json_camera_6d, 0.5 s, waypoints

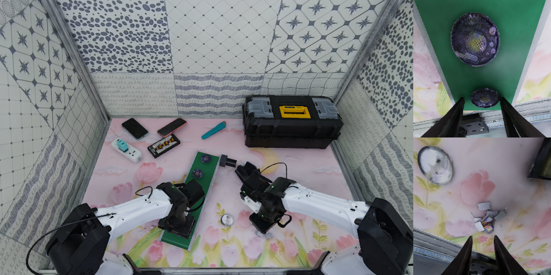R 196 308 817, 1 65 76, 80 -46 38, 33. L -99 324 811, -3 66 75, 94 27 -21, 58. Camera 887, 0 -64 -77
{"right": {"position": [0.196, 0.308, 0.817], "rotation": [-0.598, -0.608, 0.522, 0.802, -0.461, 0.381], "gripper": 0.033}, "left": {"position": [-0.099, 0.324, 0.811], "rotation": [0.341, -0.704, 0.623, 0.940, 0.274, -0.205], "gripper": 0.058}}

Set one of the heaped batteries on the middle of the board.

{"right": {"position": [0.177, 0.290, 0.840], "rotation": [-0.732, -0.525, 0.434, 0.681, -0.565, 0.465], "gripper": 0.032}, "left": {"position": [-0.093, 0.322, 0.818], "rotation": [0.335, -0.723, 0.605, 0.942, 0.263, -0.208], "gripper": 0.057}}
